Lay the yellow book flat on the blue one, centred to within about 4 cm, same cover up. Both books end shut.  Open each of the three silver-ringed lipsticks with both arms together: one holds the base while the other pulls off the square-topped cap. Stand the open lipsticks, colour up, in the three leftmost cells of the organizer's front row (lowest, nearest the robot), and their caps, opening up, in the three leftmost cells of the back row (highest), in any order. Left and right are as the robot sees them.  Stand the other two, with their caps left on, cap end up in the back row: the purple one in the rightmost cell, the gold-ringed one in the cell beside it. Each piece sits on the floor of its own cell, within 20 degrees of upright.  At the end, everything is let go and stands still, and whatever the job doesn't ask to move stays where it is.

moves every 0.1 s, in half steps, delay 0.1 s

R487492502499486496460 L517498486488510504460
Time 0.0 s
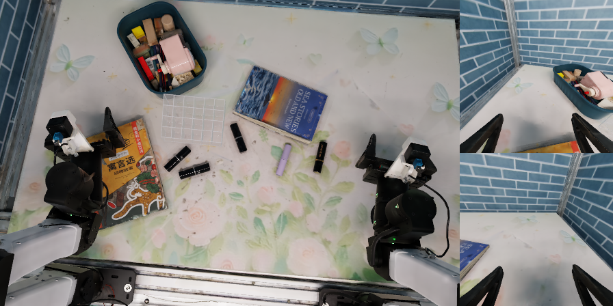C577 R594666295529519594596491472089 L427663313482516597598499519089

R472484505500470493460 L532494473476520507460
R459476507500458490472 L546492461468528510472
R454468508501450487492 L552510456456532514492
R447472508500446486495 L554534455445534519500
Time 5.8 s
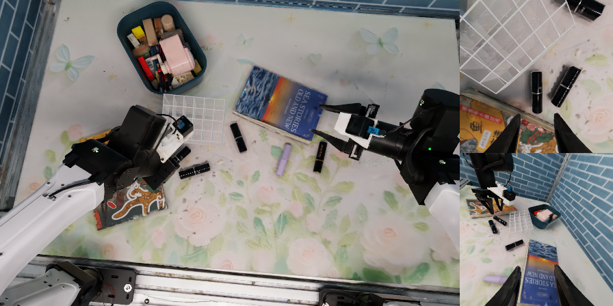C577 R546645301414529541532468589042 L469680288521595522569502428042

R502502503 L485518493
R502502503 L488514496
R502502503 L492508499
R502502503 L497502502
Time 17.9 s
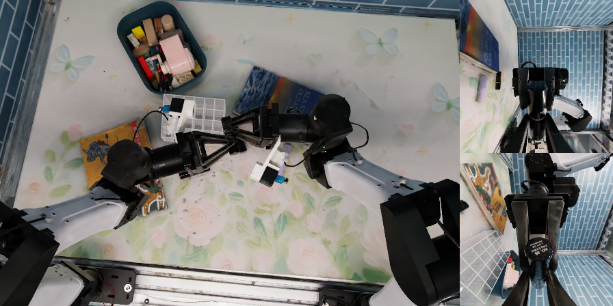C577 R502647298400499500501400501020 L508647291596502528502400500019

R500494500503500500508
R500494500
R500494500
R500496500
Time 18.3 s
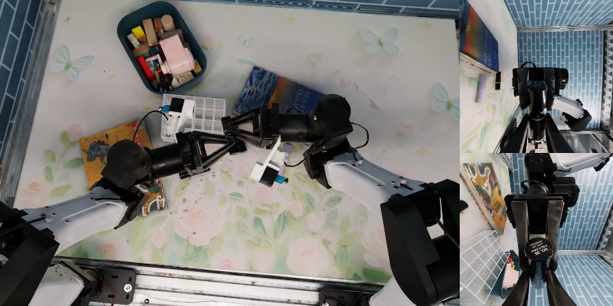C577 R502647298400499500501400501020 L508647291596501528502400500019

hold
hold
hold
L498500501500510500514
L497502502500522500510
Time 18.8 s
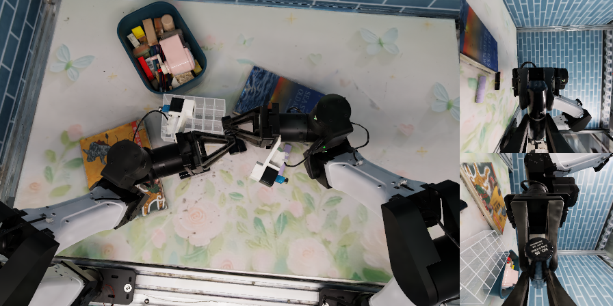C577 R502647298400499500501400500020 L508647291596501528501400499021

L498502501498532501505
L497512500497538502500
L499514491495540503500
R499506498 L499516488495542503500
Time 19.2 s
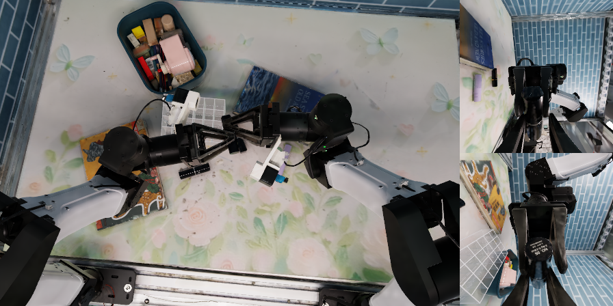C577 R502646298400499500501400499020 L508645292599499515500400496029

R499506498 L499516488493532505500
R499506498 L498516490493522505500
R500506500 L498516490492512503500
R500504500 L497516492492508503500
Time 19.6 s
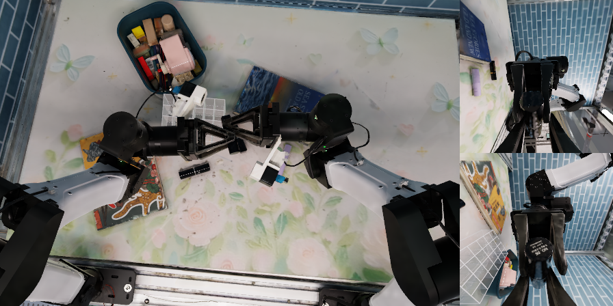C577 R502646298400499500501400499020 L508645291600500502500400496029

R500504500 L498516497492506503500
R500504500 L499516498492504503500
R501504502 L498514501492502503500
R501504502 L497512502494500502500
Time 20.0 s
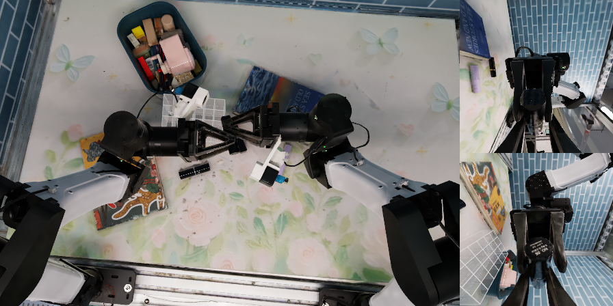C577 R502646298400499500501400499020 L508646290600500499500400497029

L498508504
L500506503
hold
hold
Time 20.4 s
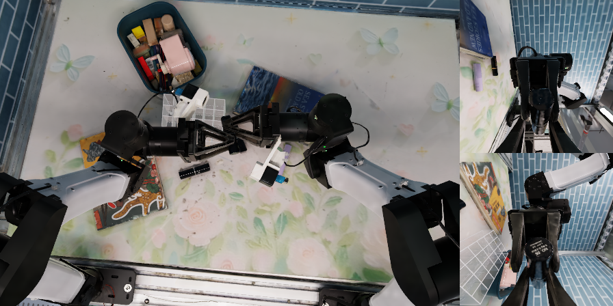C577 R502646298400499500501400499020 L508647290600501499501400499029

hold
R500504500497500500505 L500500500500500500495
L500500500500500500495
L500500500500500500490
L500500500500500500490
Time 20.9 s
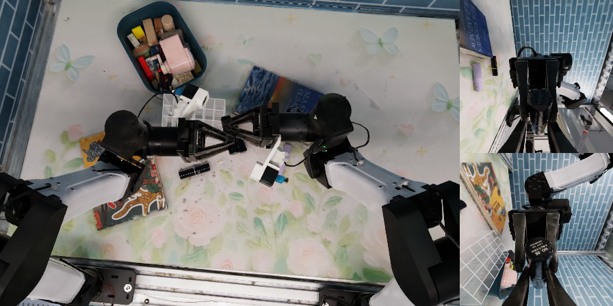C577 R502646298400499500501400500020 L508647290600501499501400499023

L500502500498500501490
L500502500498500501490
L500502500498500501495
L500502500498500501495
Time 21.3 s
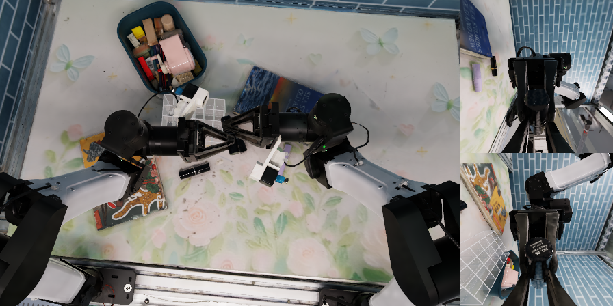C577 R502647298400499500501400500020 L508647290600500499500400498019

R498498521 L507502478498500501495
R496498539 L511502460498500501505
R494494541 L510502459
R493492549503506500500 L516498445
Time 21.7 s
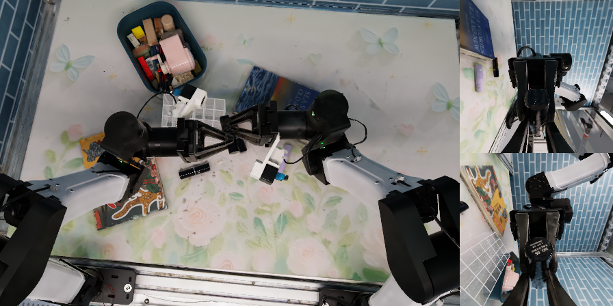C577 R501648298400499496500400502020 L507647291600501503501400500020

R493488556506512501500 L521496432503512500500
R491488565506516501500 L522496424504516499500
R493488571506522501500 L525496414504520499500
R494490575503526500500 L526498408502526499500
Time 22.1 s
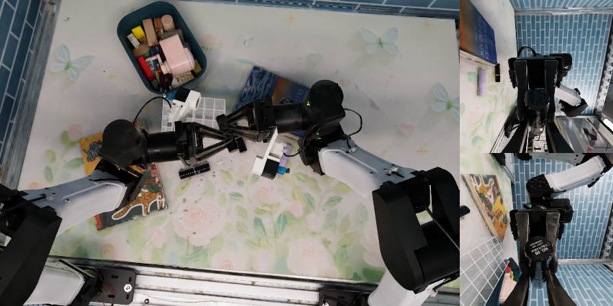C577 R500647299401499487500400502020 L507647292599502513502400500020

R494488579504530502500 L529498402503532498500
R494486587506534501500 L531496398503536498500
R495486591506538501500 L533496390503538498500
R496486596504540502500 L535496383502542499500
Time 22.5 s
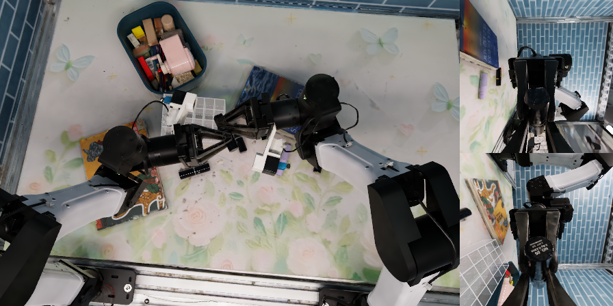C577 R499648301401499485500400502020 L508648290599501515501400500020

R500490563503526500500 L517496423502528499500
R503504532499514498500 L498486470505510497500
R504510519496508498500 L496482483507504495500
R504510517499506498500 L497482485507502495500
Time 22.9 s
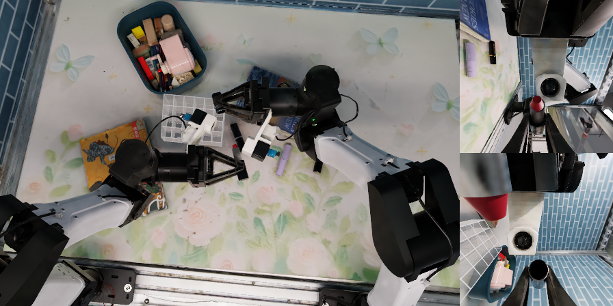C577 R498645309400498497502400499020 L512649278600503500503400502020

R505510514 L497484485505502497500
R505508514 L495484486505502497500
R505506511 L498486490505502497500
R503502508 L498492494
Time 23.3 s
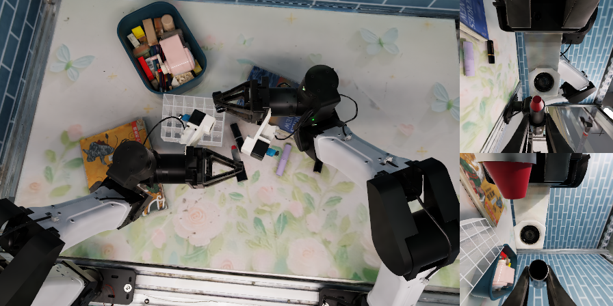C577 R498646310400499499501400500020 L511648277600502500502400501020

R502502503 L499496496
hold
hold
hold
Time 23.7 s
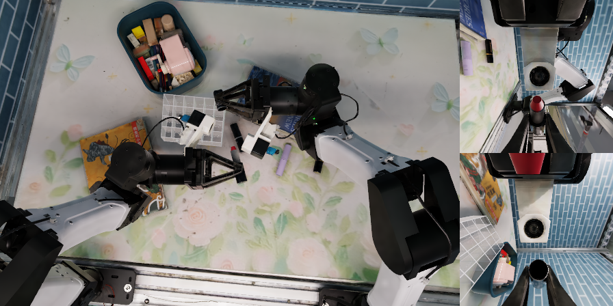C577 R498646311400499500501400500020 L511647277600501499501400500020

hold
hold
hold
R525500507486502498500 L471502496512496506500
R550500516473506497500 L441504492524494513500
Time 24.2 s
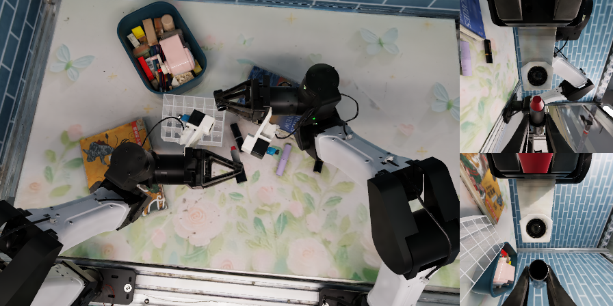C577 R499646311400499500501400500020 L511647276600501499501400499020

R556500514469506497500 L435506491527492515500
R533498509461506496500 L442520504533492519500
R502494496453502496500 L448540509534492525500
R477492492449502497500 L449552521536490531500
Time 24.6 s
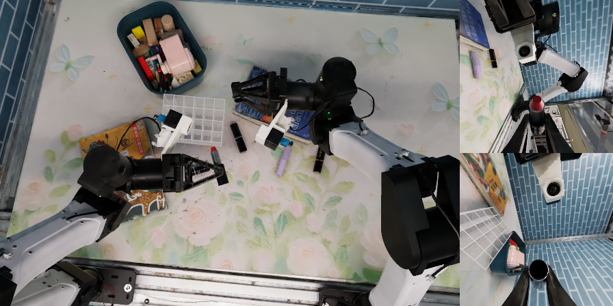C577 R507650317400502507499401515020 L502644276600504505505402483020

R464484494447504498500 L451550524542490532500
R452478497447508498500 L455550526542492532500
R447478500447510498500 L458550531543492531500
R445480502446510496500 L457544537546492531500
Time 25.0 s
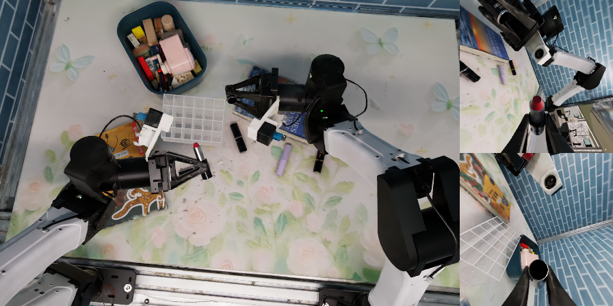C577 R503652317401507509497409541020 L494650279598515513519409464020

R446480503444510497500 L458534541551490531500
R447484505443512496500 L458526544552490529500
R449492504442512497500 L458524544552490529500
R448500502441512495500 L458524544552488529500
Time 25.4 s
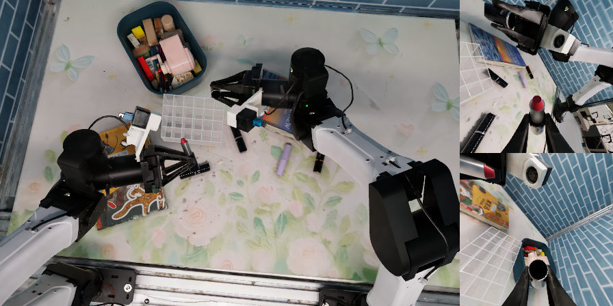C577 R495651319402512513498422562020 L487655284594524523532422446020

R448506502439512496500 L459522546552488529500
R446514503438512495500 L459522546555488530500
R446524503435512494500 L458526544552488529500
R445526502435512494500 L459530543551488531500
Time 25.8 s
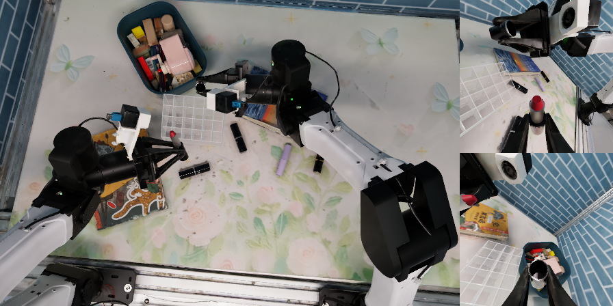C577 R488650321403518515502440580020 L481658290590528535544442431020

R444526500435510494500 L465534544551488531500
R441528499437510493500 L479538544552488529500
R440528498437510493500 L490538546552488529500
R439534493439510493500 L506534547551488528500
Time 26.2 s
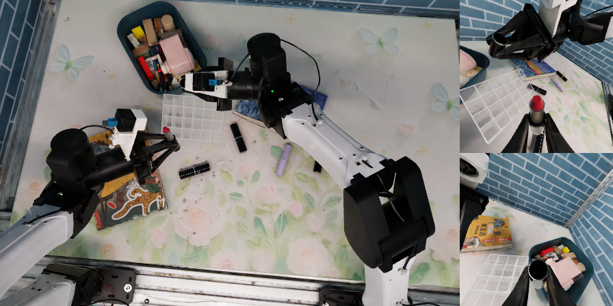C577 R479653324404525515505464593020 L477663296584529546554466423020

R443534491445510494500 L519524548549488525500
R450534491453508496500 L522518543545490520500
R466522490466506497500 L511510534534490513500
R476520490476504500500 L505510528525490512500
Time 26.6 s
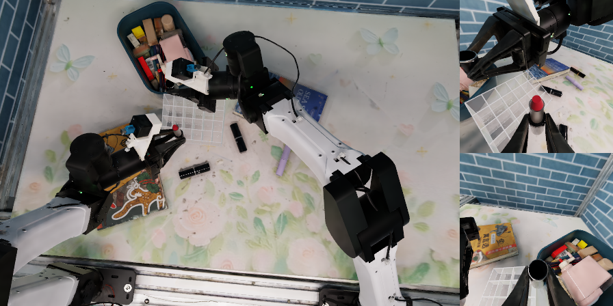C577 R472659324406531513510487599020 L480668301579528554559487421020

R482516491483502500500 L503512522520492508500
R480514492488500501500 L504522517515496507500
R479514490491498501500 L504528512510496508500
R476512487492498503500 L504524509509496506500
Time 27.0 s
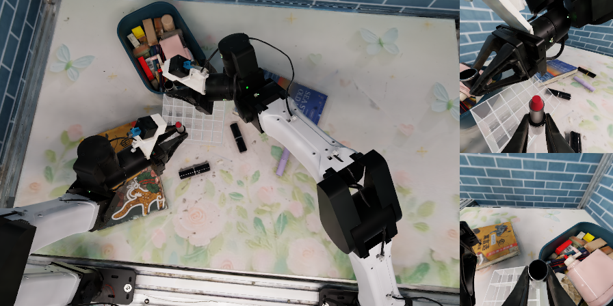C577 R471662325407534513513495599020 L480670304577525559562495422020

R476510487492496503500 L506520508509498506500
R475508488495496503500 L506524508507498507500
R476502490 L503522508506498505500
R480498489 L502516506503498505500
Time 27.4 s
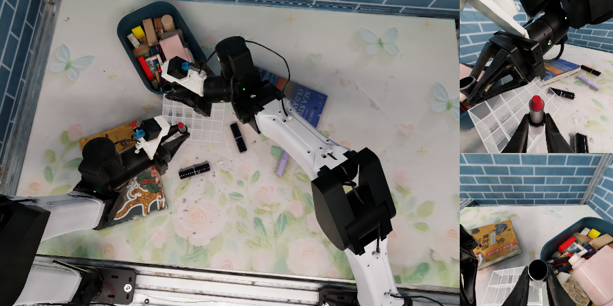C577 R470666325407535513513499599020 L481672305576524560562499422020

R482492488 L501512504
R483488490 L502510503
R483488490 L502512503
R483488490 L501512502
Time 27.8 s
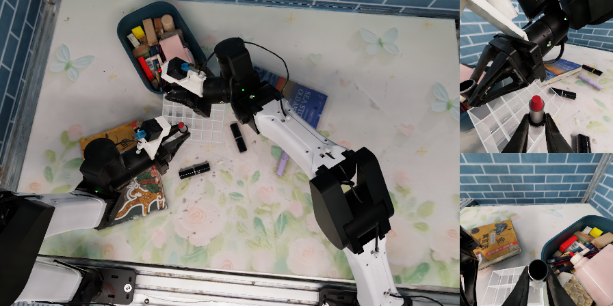C577 R470667325407535512513500599020 L481672305576524561563500422020

R484488491 L501512502
R488490494 L500508503
R495492496 L501504502
hold
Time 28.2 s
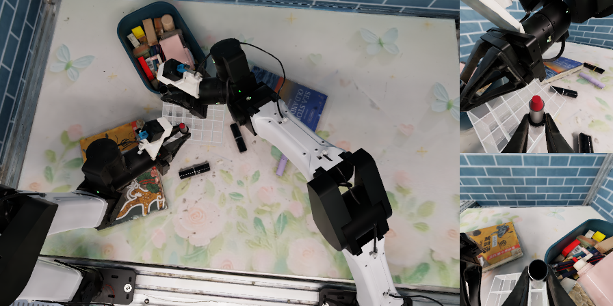C577 R468665323407534511512499599020 L481673305575525561563501422020

hold
hold
hold
hold
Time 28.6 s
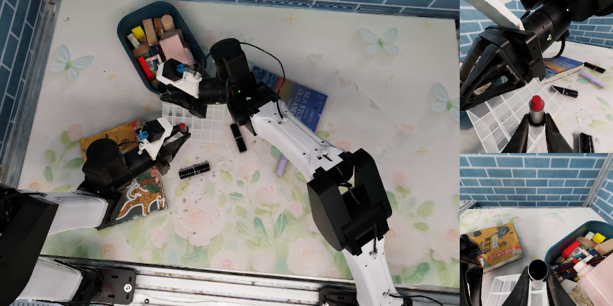C577 R467665323406533511511499599020 L481674305575525561563501422020

hold
hold
R500510497 L498506504
R499516496 L495512506
R502522499 L496516508
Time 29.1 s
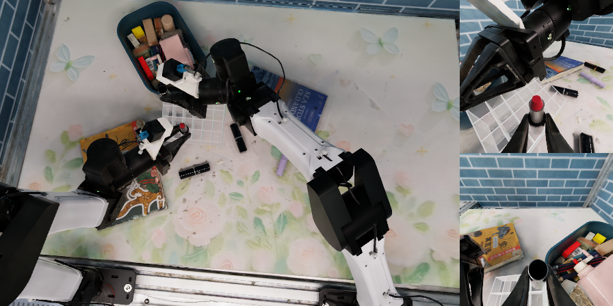C577 R467665323406533511511499599020 L481674305575526561563501422020

R503528500496502498500 L497510507
R504530499 L499500506506500498500
R507532503495502496500 L497498507
R506530505 L497500507
